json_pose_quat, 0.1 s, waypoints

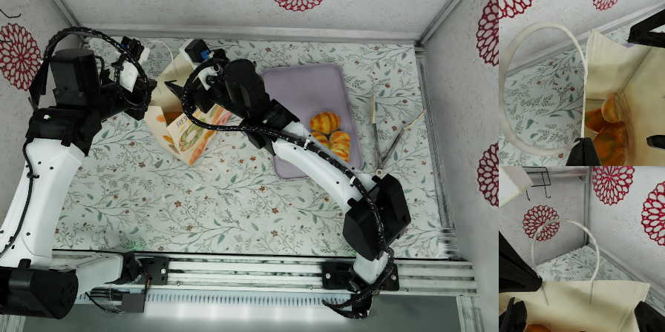R 423 140 296, 56 80 -20, 82 -57 -1, 92. L 402 222 275, 69 -41 -60, -52 -85 -2, 2. Camera 35 1 874, 29 0 -96, 2 -100 1
{"right": {"position": [0.423, 0.140, 0.296], "rotation": [0.295, -0.687, -0.356, -0.560], "gripper": 0.092}, "left": {"position": [0.402, 0.222, 0.275], "rotation": [0.113, 0.860, -0.247, 0.432], "gripper": 0.002}}

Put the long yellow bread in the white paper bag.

{"right": {"position": [0.394, 0.089, 0.315], "rotation": [0.283, -0.715, -0.355, -0.531]}, "left": {"position": [0.401, 0.222, 0.275], "rotation": [0.112, 0.860, -0.249, 0.432], "gripper": 0.000}}
